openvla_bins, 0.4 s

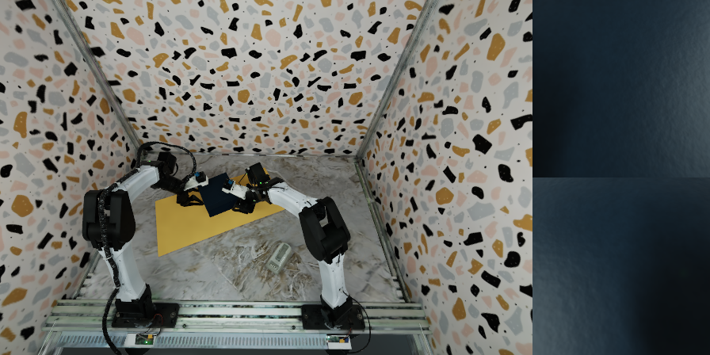R -119 105 921, -67 33 67, 25 -75 62, 50. L -267 79 934, 64 41 65, 17 75 -64, 63. Camera 879, 2 -63 -77

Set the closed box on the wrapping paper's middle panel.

119 137 158 124 144 146 136 121 128 167 127 142 144 168
